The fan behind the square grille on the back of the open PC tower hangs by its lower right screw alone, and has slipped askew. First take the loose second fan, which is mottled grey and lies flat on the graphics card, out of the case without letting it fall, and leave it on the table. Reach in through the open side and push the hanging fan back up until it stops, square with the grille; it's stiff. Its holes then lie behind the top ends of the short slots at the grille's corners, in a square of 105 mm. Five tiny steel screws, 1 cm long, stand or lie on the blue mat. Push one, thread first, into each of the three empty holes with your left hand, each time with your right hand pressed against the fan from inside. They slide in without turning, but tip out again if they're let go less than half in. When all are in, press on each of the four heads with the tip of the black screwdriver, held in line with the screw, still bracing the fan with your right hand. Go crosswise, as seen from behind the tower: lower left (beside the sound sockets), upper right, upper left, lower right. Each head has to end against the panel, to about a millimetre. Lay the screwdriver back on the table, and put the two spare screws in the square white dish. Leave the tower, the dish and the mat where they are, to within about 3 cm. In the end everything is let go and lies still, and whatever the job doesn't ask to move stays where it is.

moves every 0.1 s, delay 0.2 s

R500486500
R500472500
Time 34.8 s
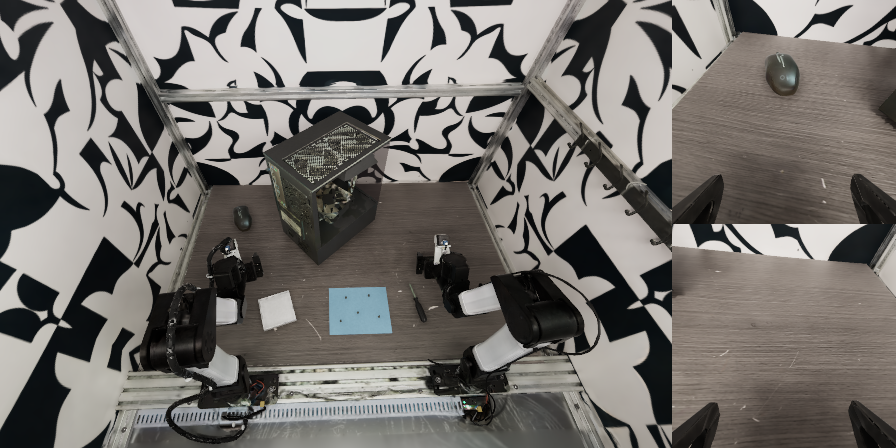C553 R585706375504546589599490501094 L424704369483545588598498520094

R495451501503497498500
R491436505507495496500
R483451503508491491500
R477472500508487487500
R473489499508485484493
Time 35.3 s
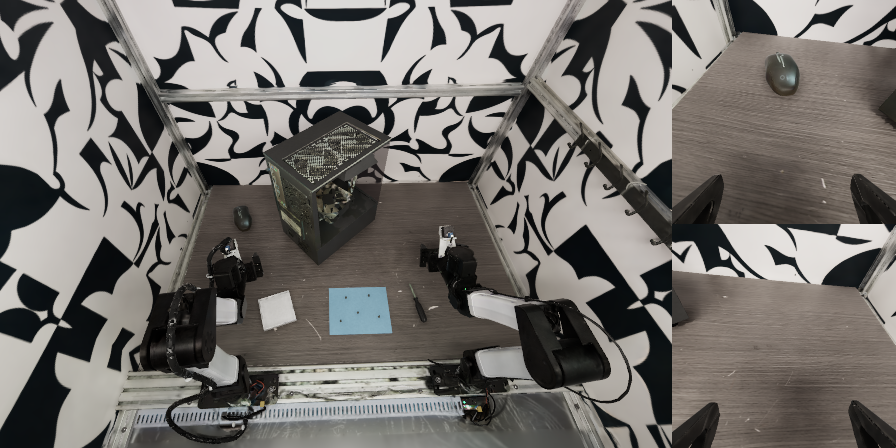C553 R584691375503540592599488502094 L424704369483545588598498520094

R474490500512484484493
R473486501516483484493
R471481502518482485500
R468475504521481486500
R467472504522481486500
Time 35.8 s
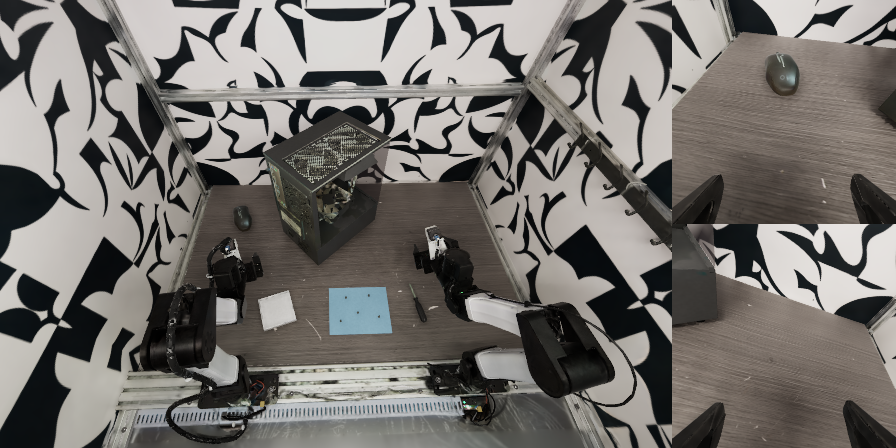C553 R576689375493533594593469518085 L424704369483545588598498520094

R467472503522481486495
R467471501522480486495
R467471500523480486494
R466473499522480486500
R465474498522480486500
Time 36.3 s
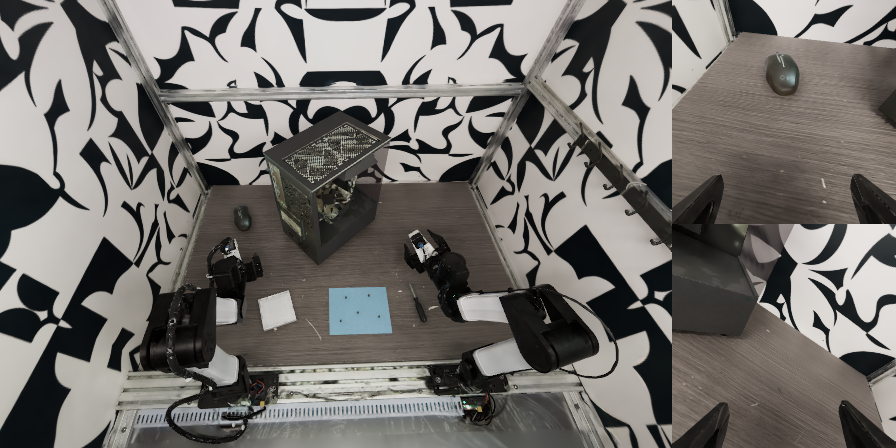C553 R565685376477519595580448530079 L424704369483545588598498520094

R465473498522480486500
R465471499523480487495
R464470500523479487495
R464469500523479487494
R464470499523479486500
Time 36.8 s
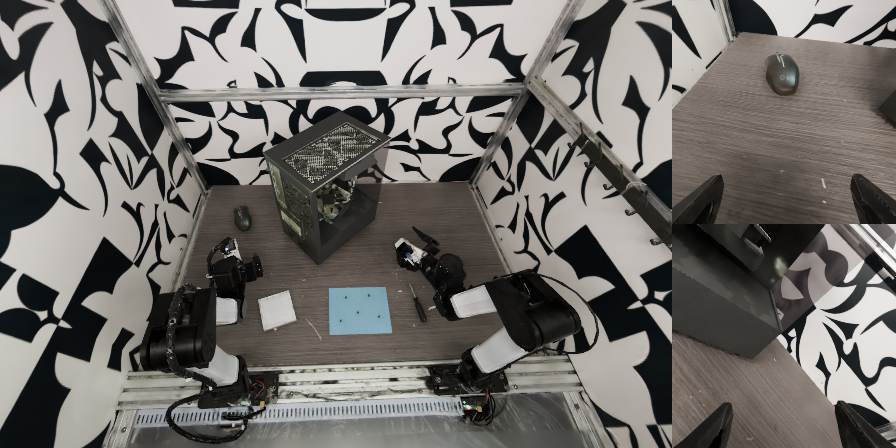C553 R555682376458508590561429535073 L424704369483545588598498520094

R464473498522479486500
R464476497521479486500
R464479496520479486495
R465481496520479485495
R465484495519479485494
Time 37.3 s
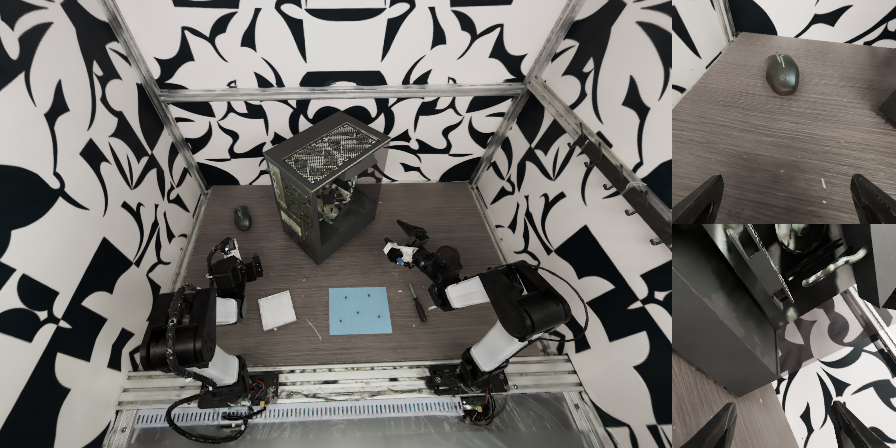C553 R544675377438499579539413529068 L424704369483545588598498520094

R466488495517480484500
R467492495515481485500
R471495495513483486500
R475498496510485488500
R482501496506489491500
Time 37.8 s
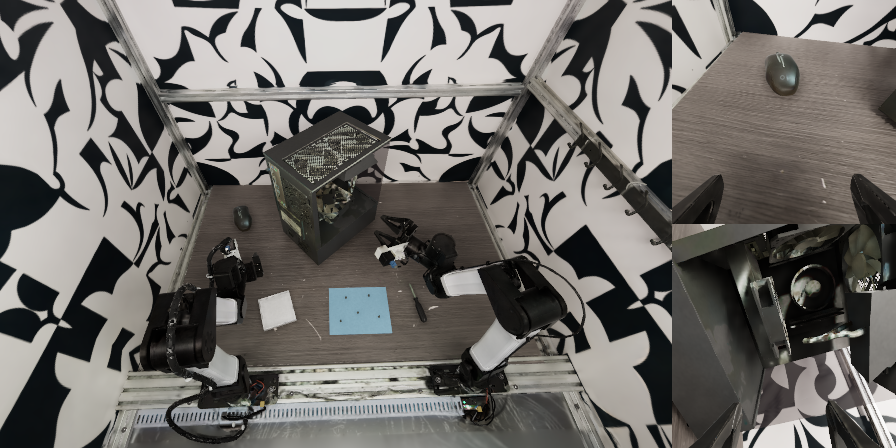C553 R533669377422495562518403515061 L424704369483545588598498520094

R485501496505491493495
R486501497504492494495
R485499498505492494500
R485497499505492494500
R486497499505492494500
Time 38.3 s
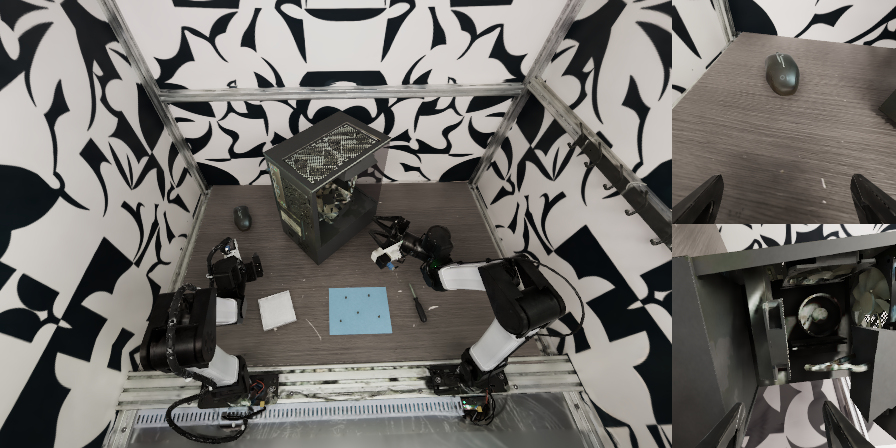C553 R528668376415498553506400507056 L424704369483545588598498520094

R487498498504492495500
R490500498502494496500
R492501498501495498500
R494502498500497499500
R494500499
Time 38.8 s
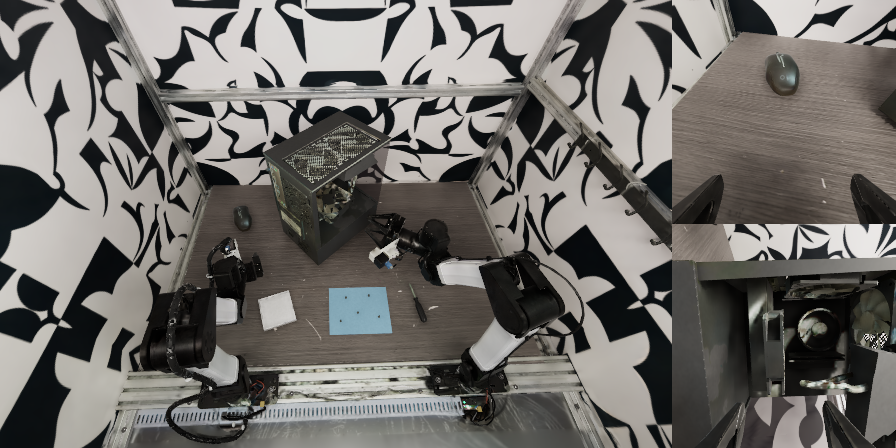C553 R525667376412500548500400502056 L424704369483545588598498520094

R495499499
R495498500
R496498500
R498499500
hold
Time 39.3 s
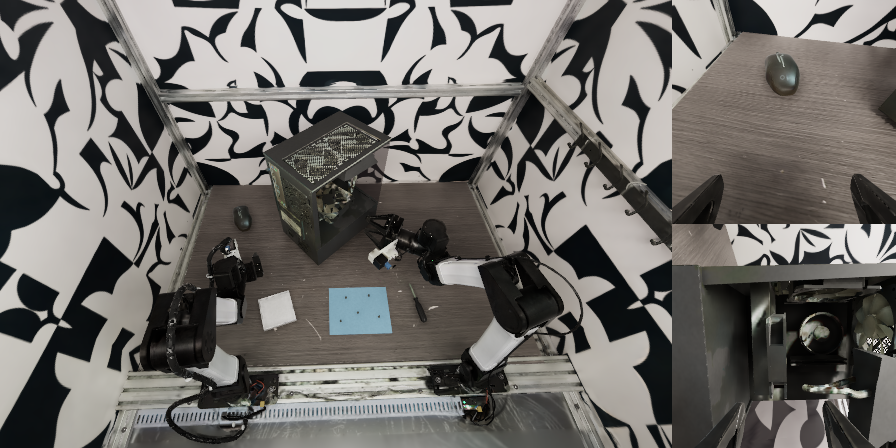C553 R524667376411501546500400501056 L424704369483545588598498520094

hold
hold
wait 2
R493502509
R487504517500501500500
R478505527501502500500
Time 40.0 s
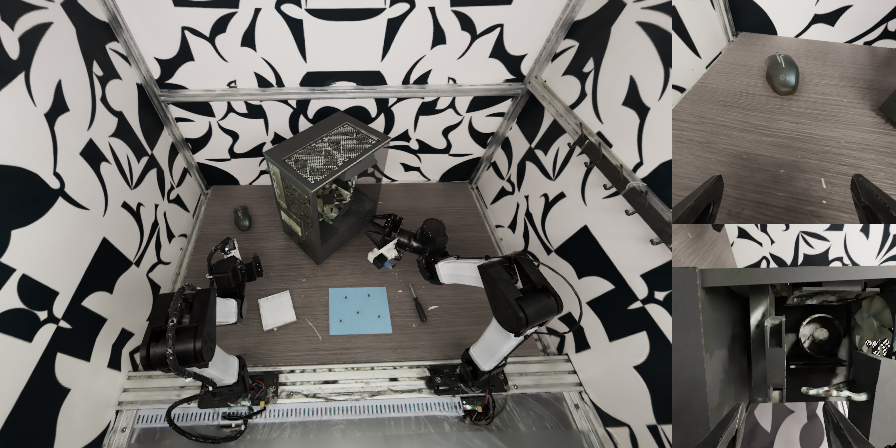C553 R523667376411501545500400501056 L424704369483545588598498520094

R476506531501504500500
R481504527502504500500
R483502524502505500500
R486500521501505500500
R485499519501504500500
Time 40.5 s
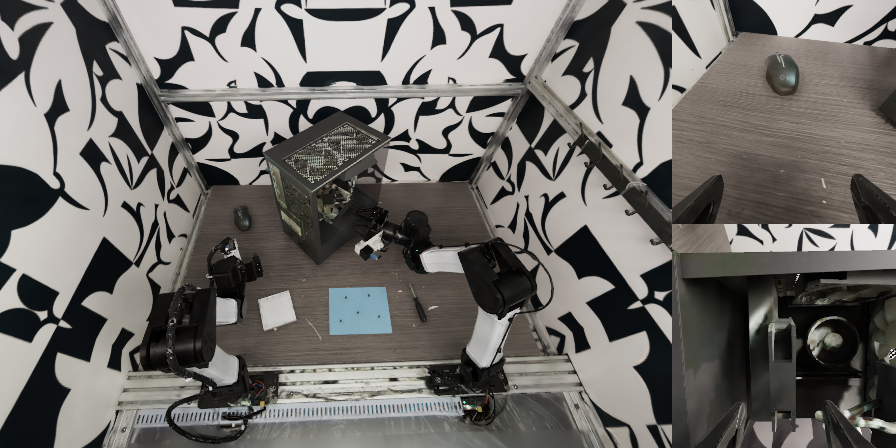C553 R514670385410501544500400501056 L424704369483545588598498520094

R490499515501504500500
R492501513500504500500
R494501512500504500500
R493500511500503500500
R494499510
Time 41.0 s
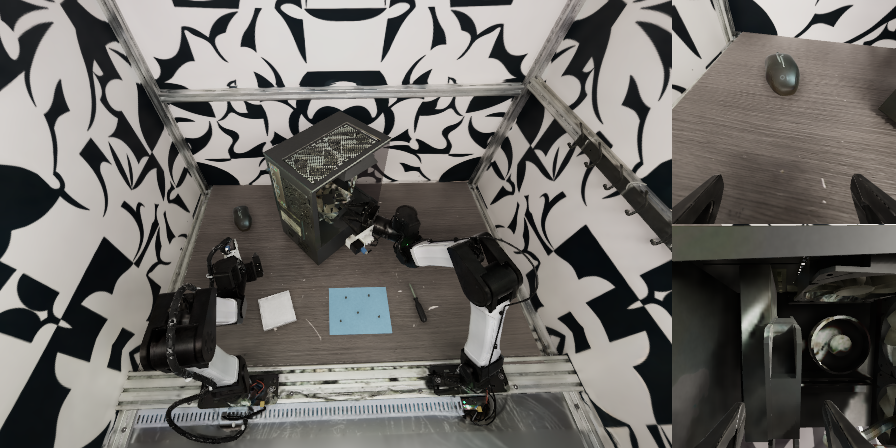C553 R508670390411500545500400500056 L424704369483545588598498520094

R495499509
R495500509
R494500509
R496500508
R499500506
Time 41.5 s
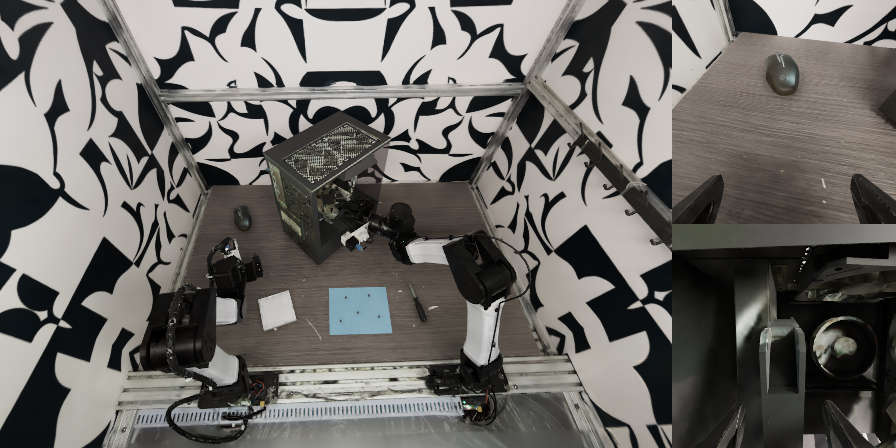C553 R505670392411500545500400500056 L424704369483545588598498520094

R501500505501503500500
R502499505
R502500505
R502499504
R501499504
R501498503
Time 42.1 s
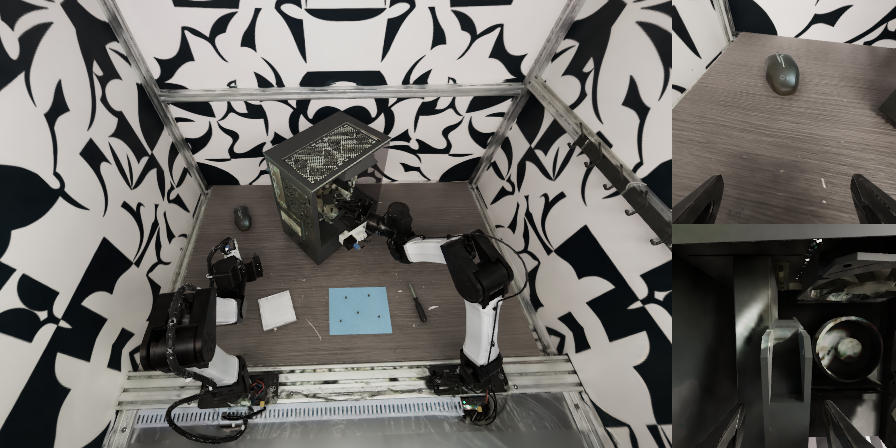C553 R504671393411501546499400500056 L424704369483545588598498520094

R501498502
R500498500
hold
hold
hold
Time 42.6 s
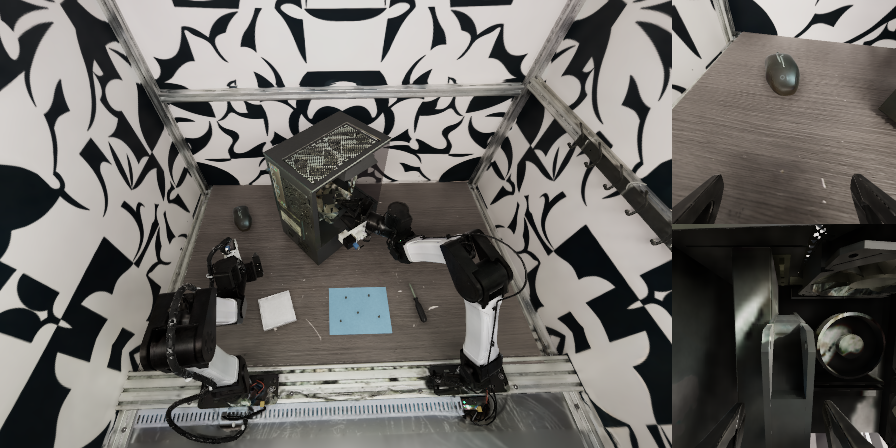C553 R505671394412501548499400500056 L424704369483545588598498520094

hold
hold
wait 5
R500500500499500500460
R500500500499500500460
R500500500499500500472
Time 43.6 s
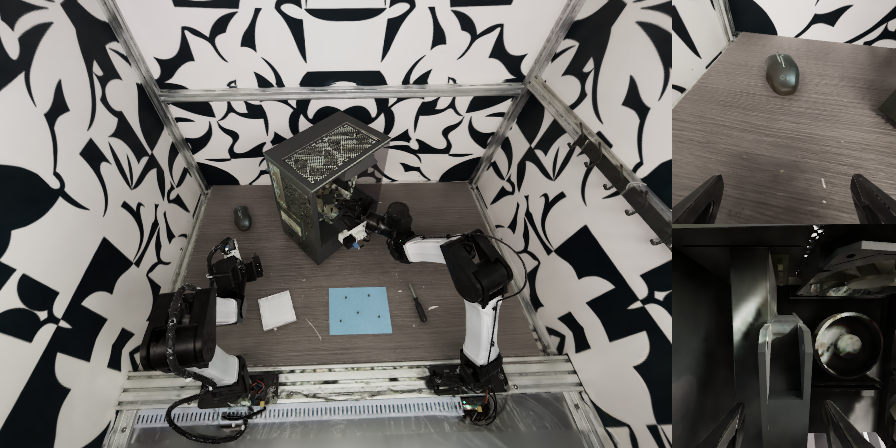C553 R504670394412500548500400499047 L424704369483545588598498520094

R500500500500500500485
R500500500500500500485
R500500500500500500485
R505495496
R509491493
R521491485500502500490
R532491476500504500490
R538491471500505500490
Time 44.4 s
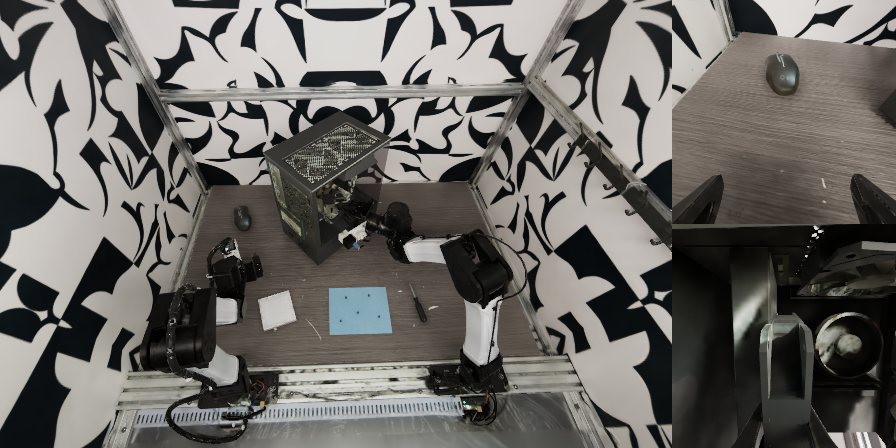C553 R505670393412500548499400500025 L424704369483545588598498520094

R542491474500506501490
R544491476501506501490
R543491477501506502490
R544492476500506501490
R543492475499506501490
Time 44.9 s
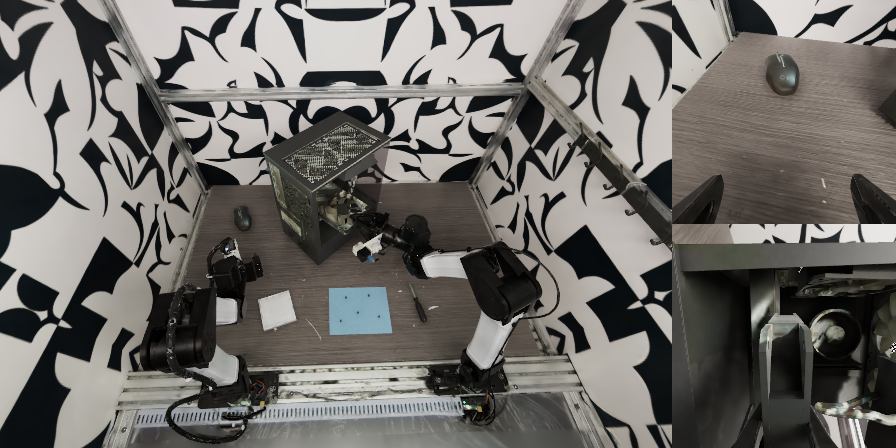C553 R517670382415502552498400501025 L424704369483545588598498520094

R541484475502506502490
R536477481500507502490
R533477488495508501490
R525484497488509499490
R521494503483510497490
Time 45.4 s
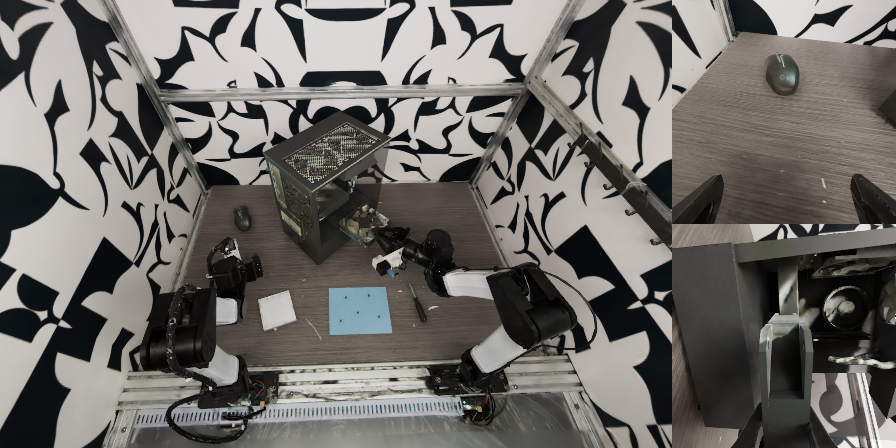C553 R533674374420511559495401512025 L424704369483545588598498520094

R517503508479511496490
R515502512478511495490
R516497514480512496490
R516494513481512496490
R517493512481512496490
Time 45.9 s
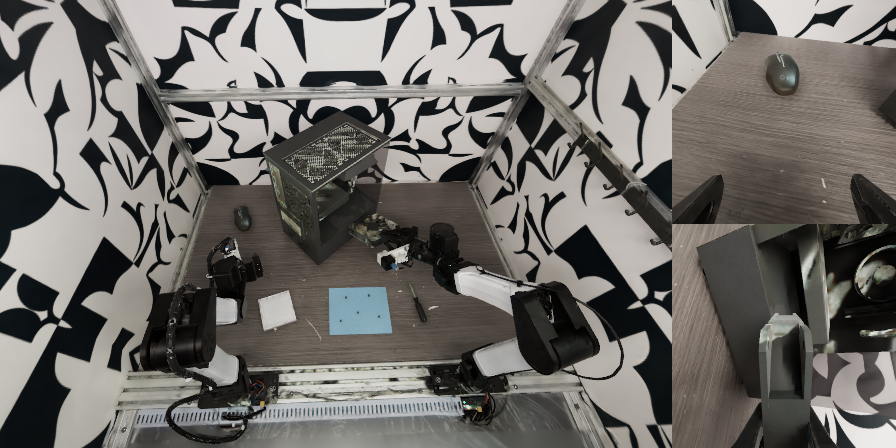C553 R538679374429534561491409540025 L424704369483545588598498520094

R516494512480511496490
R516497512479511496490
R516503512478511496490
R516509509476512496490
R516511507475512495490
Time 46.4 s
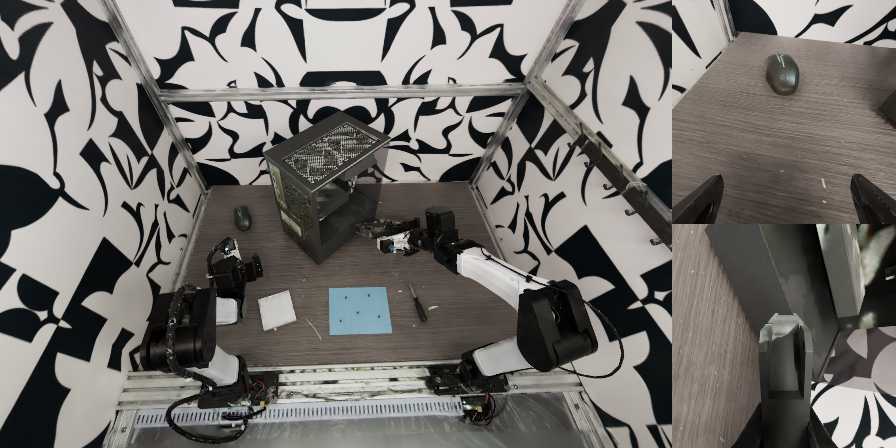C553 R543680378440556558490424564025 L424704369483545588598498520094

R516508507475512495490
R516506508476511496490
R516506507476512496490
R516508505475512496490
R516509502474511495490
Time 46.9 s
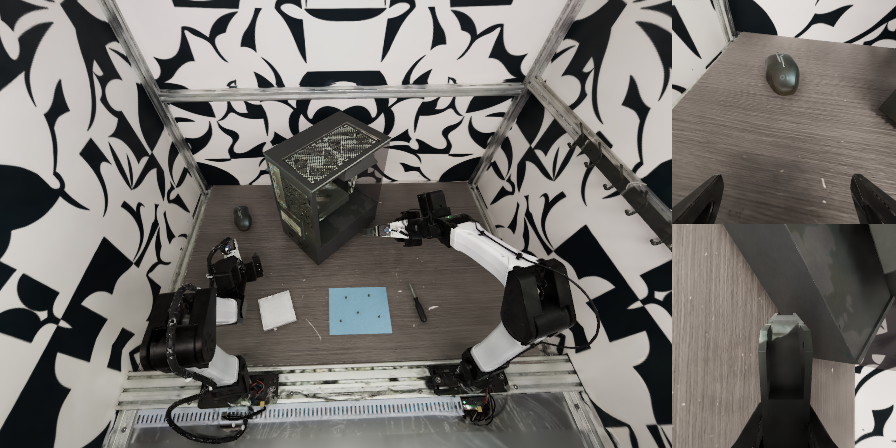C553 R547685383453576544495448585025 L424704369483545588598498520094

R516509501473511495490
R517509498474511495490
R516508495476510496490
R515507491478509497490
R511503489484507498490
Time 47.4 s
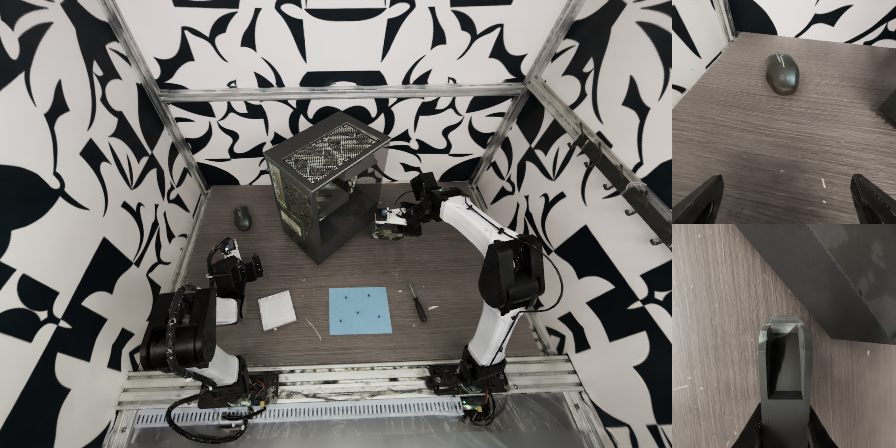C553 R550689388463589526503473596025 L424704369483545588598498520094

R510502490485506498490
R510501491485506498490
R510501494485506499490
R510502493486506499490
R511502490486505499490
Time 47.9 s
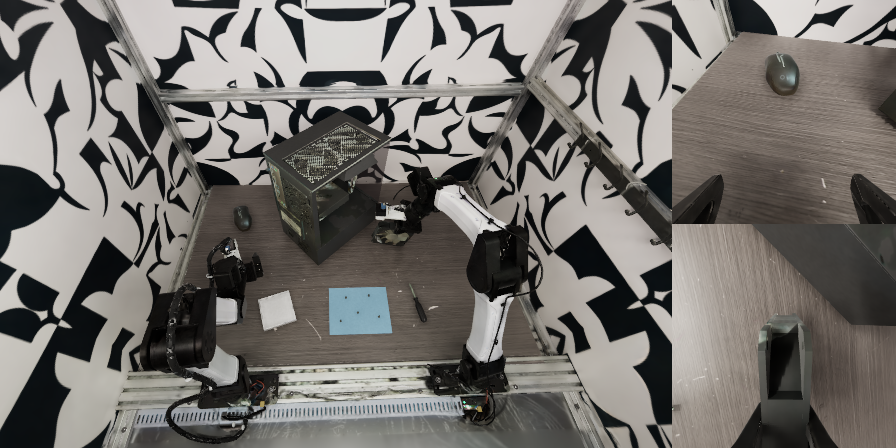C553 R552692389469594514509489599025 L424704369483545588598498520094

R509500488488504499490
R507498488491503500490
R507497487493503501490
R506497488494502501490
R506497490494502501490
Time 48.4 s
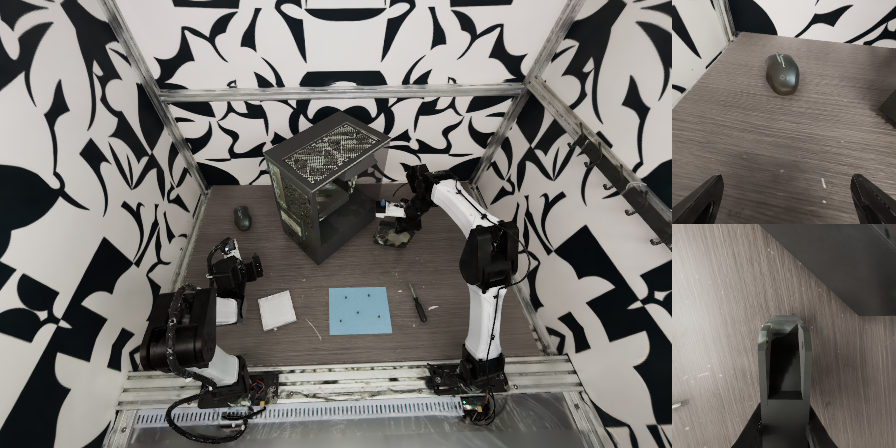C553 R554693390471595507512497599025 L424704369483545588598498520094

R506497490494502501490
R505496491495502501490
R502497494497501502490
R498497496
R496497498
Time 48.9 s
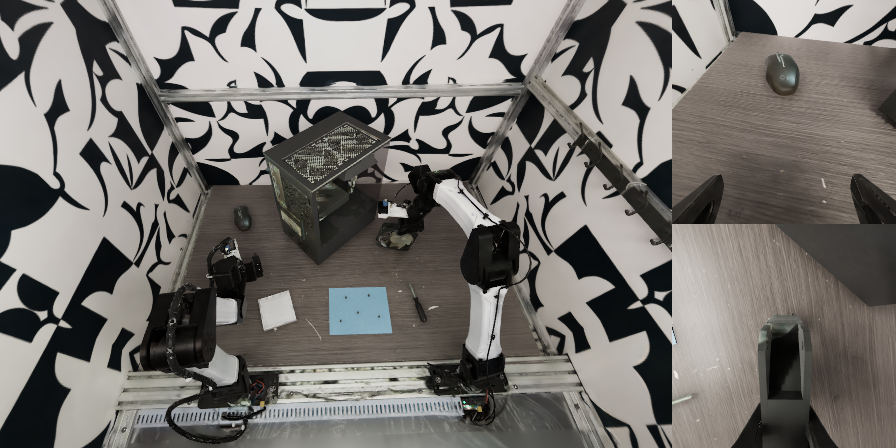C553 R556693388472596503514501599025 L424704369483545588598498520094

R496497499
R497497500
R498497500
R498497501
R499498501
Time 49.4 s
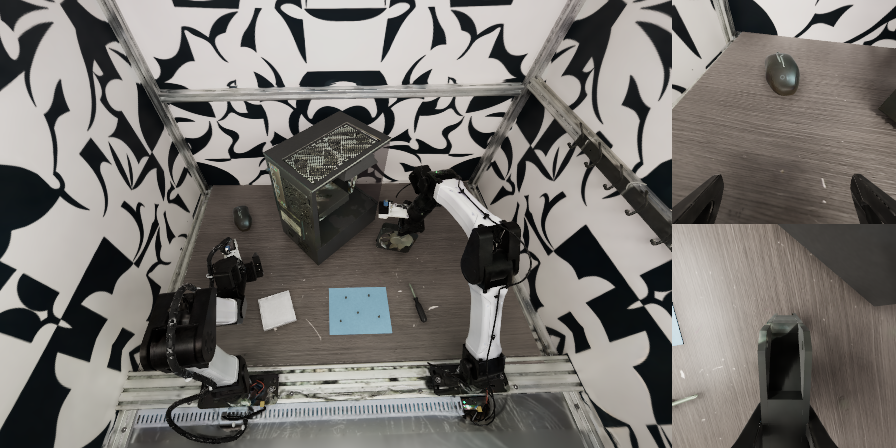C553 R555693387470596502515503599025 L424704369483545588598498520094

R499498501
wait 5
R500501500
R500503500
R500506500
R500509499
R500511498
R501513496
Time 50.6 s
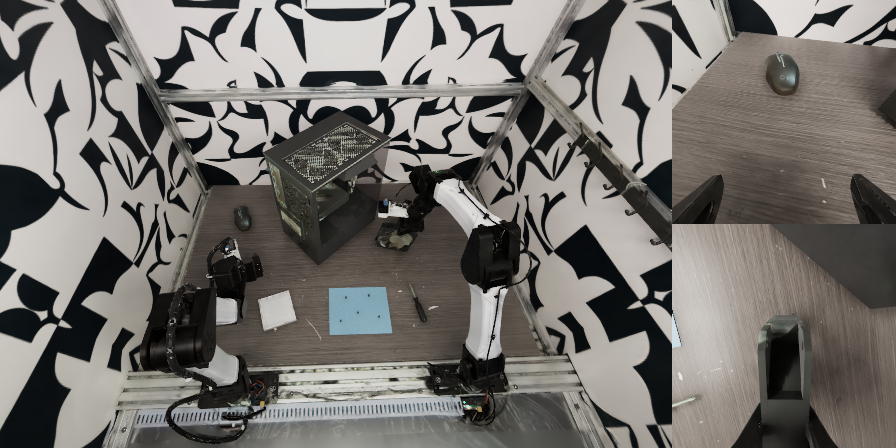C553 R555693388470595503514501599025 L424704369483545588598498520094

R501514497
R501513497
R501515497
R501518497
R501520497
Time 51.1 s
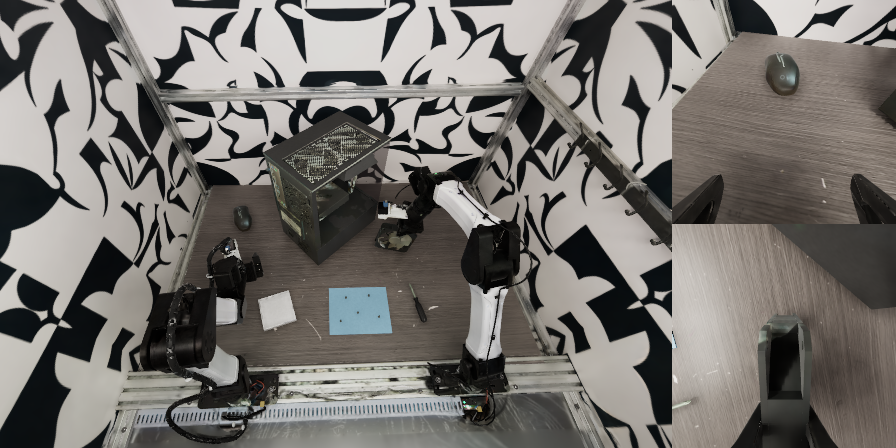C553 R555695388470595504514501599025 L424704369483545588598498520094

R500500500500500500490
hold
hold
hold
R500503499
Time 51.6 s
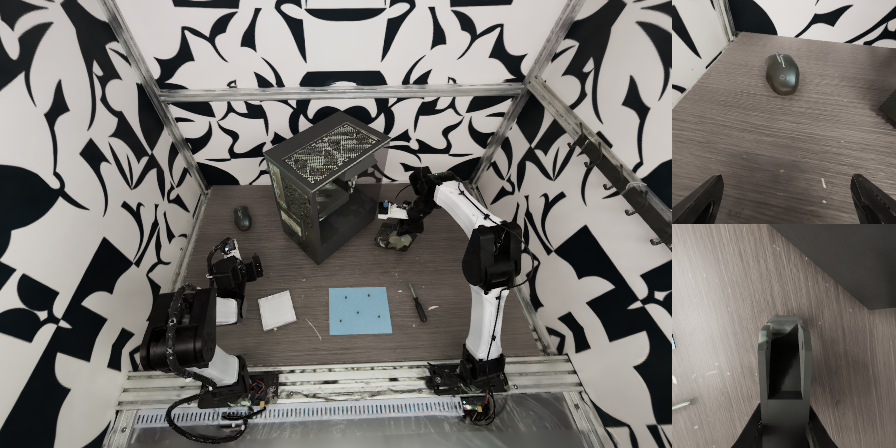C553 R555694388469595505514499599025 L424704369483545588598498520094

R500503499
R500503499
R500503500
R500503500
R500503500500500500530
R500503500500500500530
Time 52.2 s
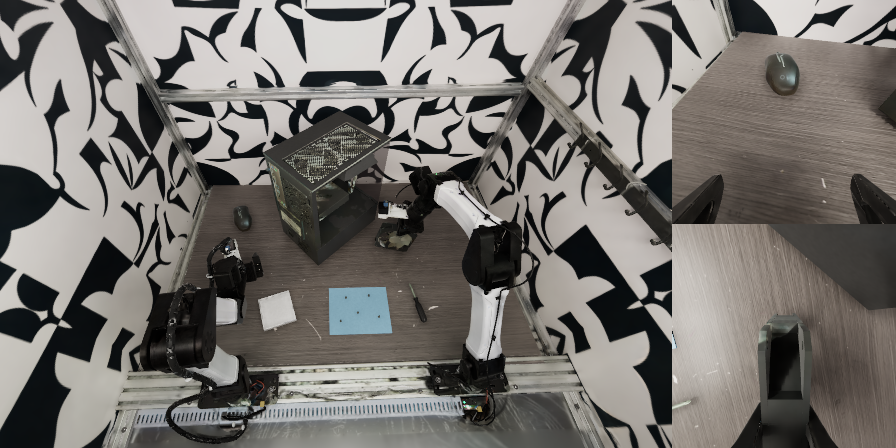C553 R555694388469595505514500599025 L424704369483545588598498520094

R501503500500500500522
R501504499
R502504499
R502504498
R502494498
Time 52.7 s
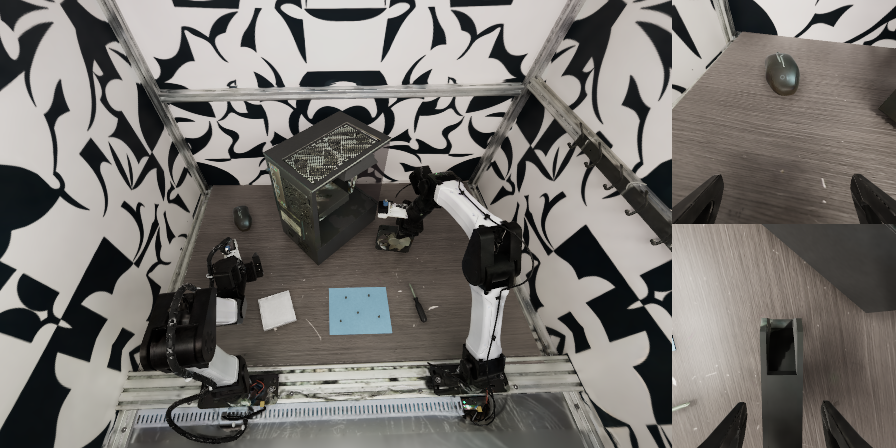C553 R554694388468595505514499599054 L424704369483545588598498520094

R502485497
R501469497500498500500
R500457497502496501500
R497464493506490504490
R495477487508485507490
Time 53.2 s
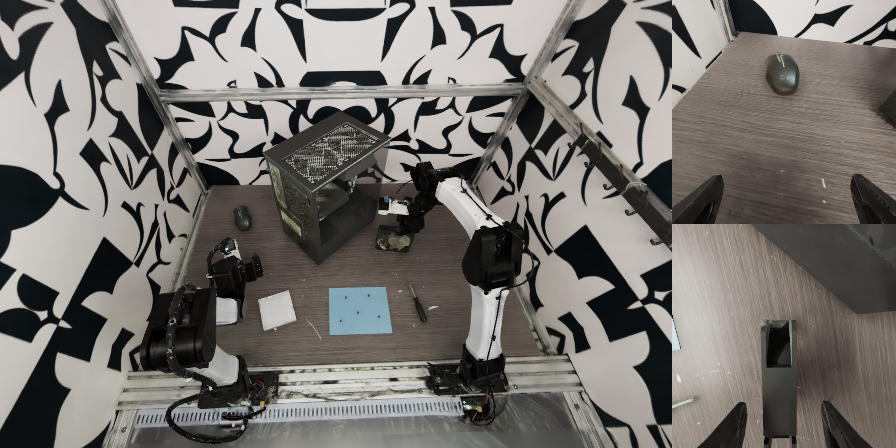C553 R554688389468594507514497599054 L424704369483545588598498520094

R493485484510481509487
R492481488515479511492
R490477495519478512488
R489476496520478513492
R487477497521478513489
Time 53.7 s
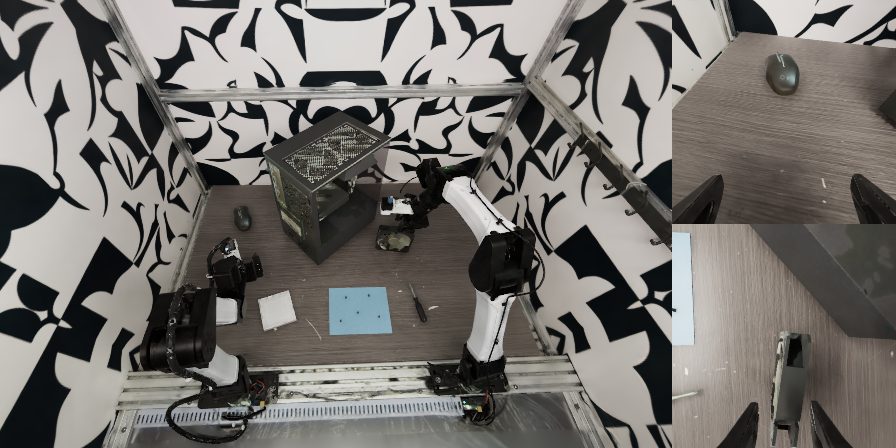C553 R552681385458590509497489599035 L424704369483545588598498520094

R487479497521478513493
R486480497522479513490
R485480498523480513494
R483481498525481513492
R481481499526482513495
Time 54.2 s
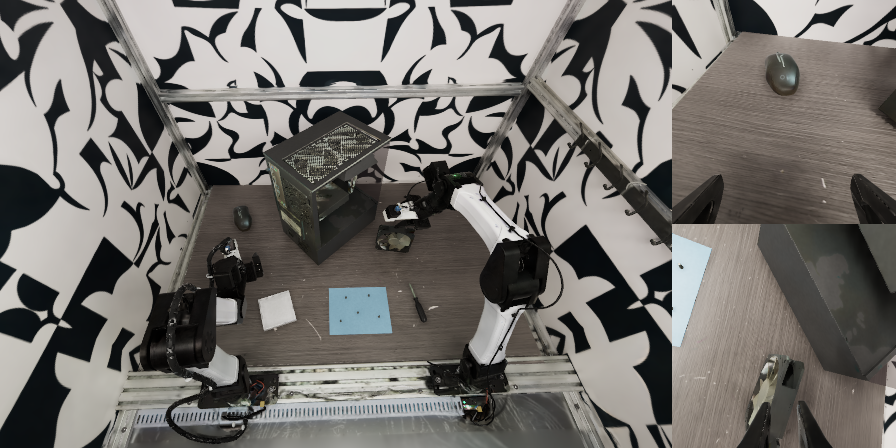C553 R547676383443581514476467591019 L424704369483545588598498520094

R480481500527483513494
R478481501528484513500
R476481501529485514500
R475482502529485514500
R472481502530486514500
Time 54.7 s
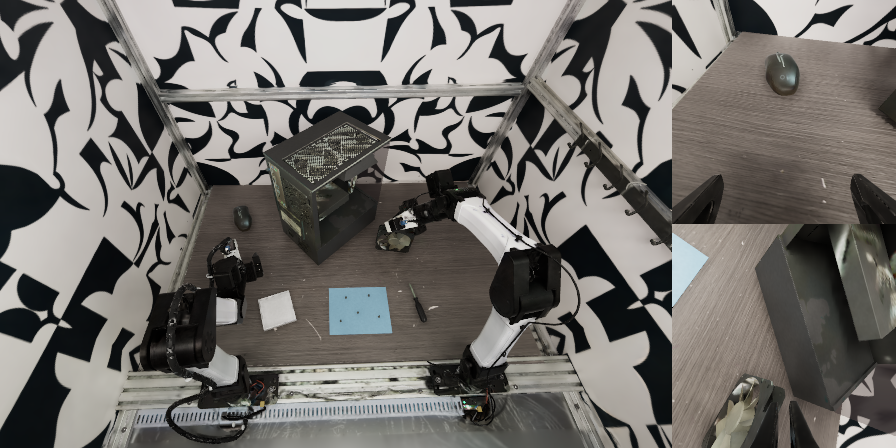C553 R542675381429567521467442574009 L424704369483545588598498520094

R470481503532487514500
R470481502532488514500
R470479503533488514500
R471476504534489514500
R472476504534489514500
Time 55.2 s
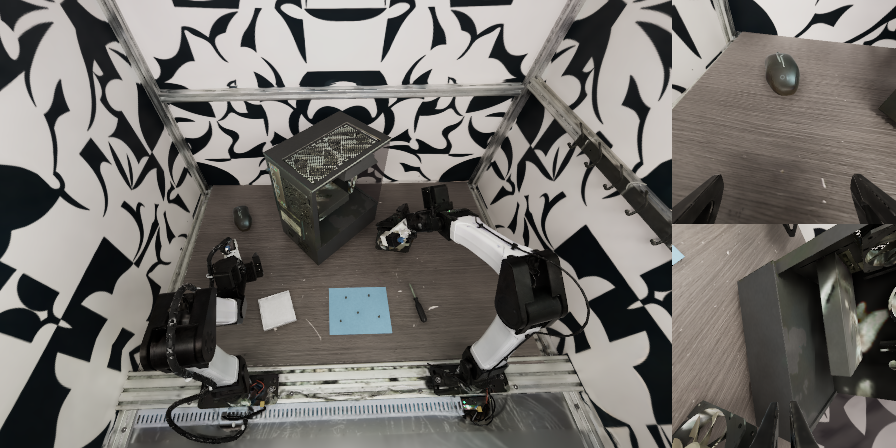C553 R533676380417550526468420551009 L424704369483545588598498520094

R472476503534489514500
R472477502534489514500
R472482502533490514500
R473489501531490514500
R481491501523493510500
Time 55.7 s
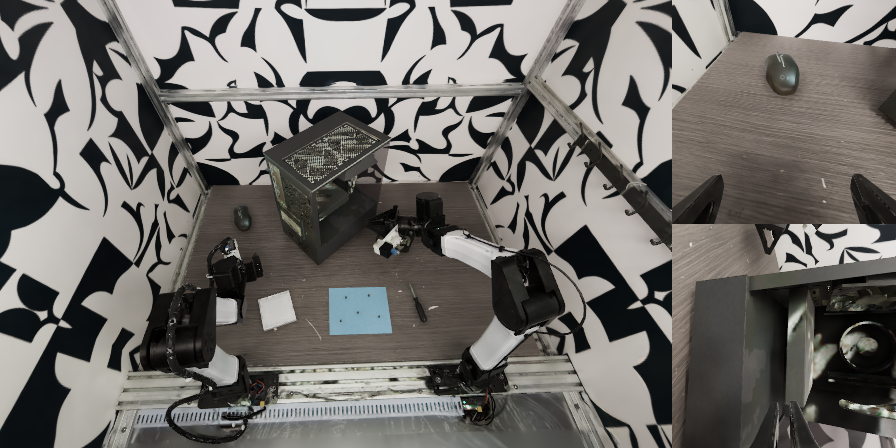C553 R523672380408527528477404516009 L424704369483545588598498520094

R484488501522494510500
R485486500521495510500
R484490499519495509500
R488496498513496507500
R491495498512497506491
